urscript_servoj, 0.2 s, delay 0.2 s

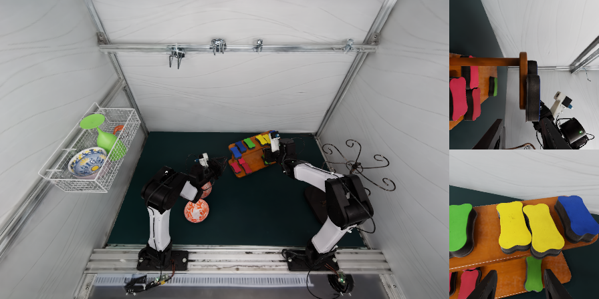R joints 15 98 58 11 -1 0, 480 -177 159, 85 24 -48, 27 -96 0, 47. L joints -24 114 39 74 20 -89, 415 53 141, 71 -70 -1, -1 -2 100, 40. Camera -150 53 875, 66 0 -75, 0 -100 0
servoj([0.2644, 1.7032, 1.0184, 0.1906, -0.0149, -0.0062]) # right
rq_move(119) # right
servoj([-0.4215, 1.9896, 0.6878, 1.2912, 0.3494, -1.5490]) # left
rq_move(141) # left

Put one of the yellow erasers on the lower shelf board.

servoj([0.2749, 1.6992, 1.0309, 0.1800, 0.0029, 0.0082]) # right
rq_move(117) # right
